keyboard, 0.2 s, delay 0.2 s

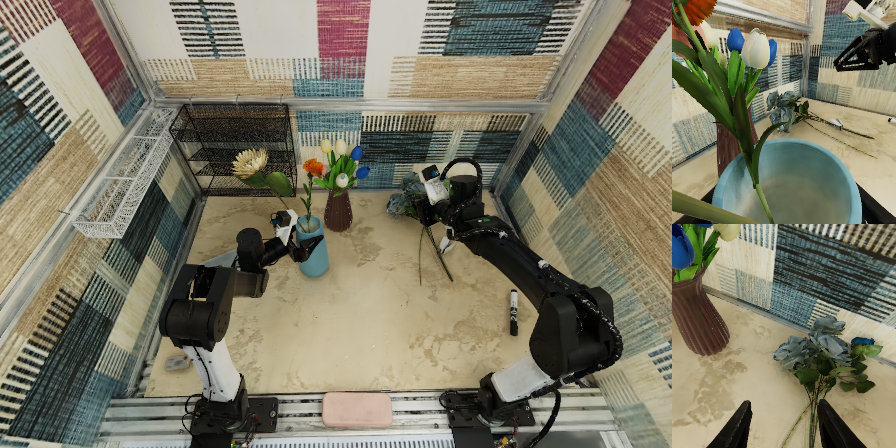R 239 641 595, -29 50 82, 91 -12 40, 47. L -71 695 536, 81 0 58, 58 -2 -81, 77. Camera 884, 0 78 62, 100 0 0

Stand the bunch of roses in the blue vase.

R> d19 f27 w9 k3 e4 l3 L> x42
